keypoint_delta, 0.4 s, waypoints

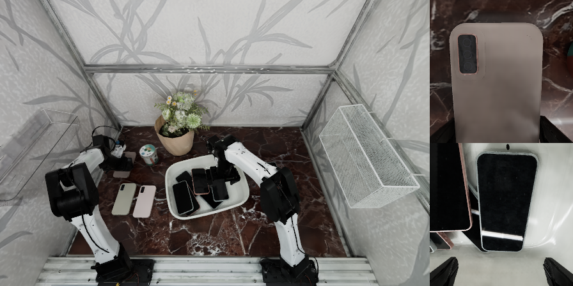R 27 756 374, -9 99 -13, 98 11 19, 87. L -464 815 496, 3 94 34, 100 -2 -3, 77. Camera 847, 0 78 62, 100 0 0

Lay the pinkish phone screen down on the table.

R502500500493499500502501501 L501500502479501499520502494
